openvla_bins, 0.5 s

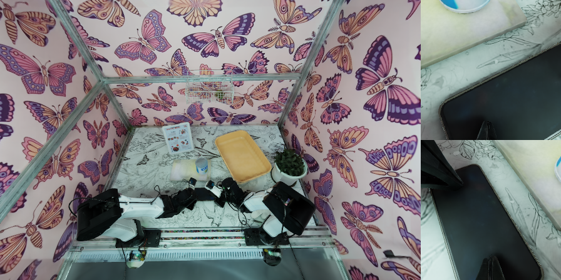R 5 301 874, -70 15 70, 42 -70 57, 0. L -99 303 873, 29 2 96, 90 33 -28, 0. Camera 891, -2 -63 -77

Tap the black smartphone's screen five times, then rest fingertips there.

128 128 128 128 128 128 0 142 105 122 148 140 109 0
